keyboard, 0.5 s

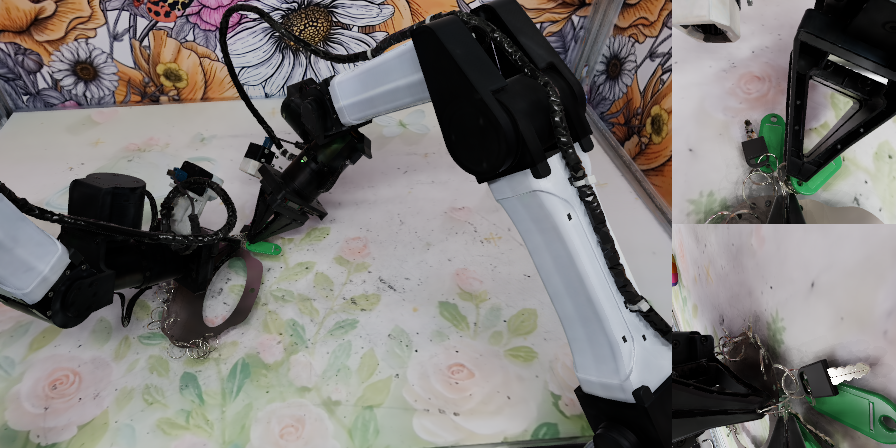R -122 487 471, -69 63 -35, 51 77 39, 1. L -155 487 450, 60 50 63, 77 -15 -62, 2. Camera 512, -1 71 71, 100 2 0

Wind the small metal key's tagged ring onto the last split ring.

R> f2 w1 q1 x1 L> f2 k1 q1 x2
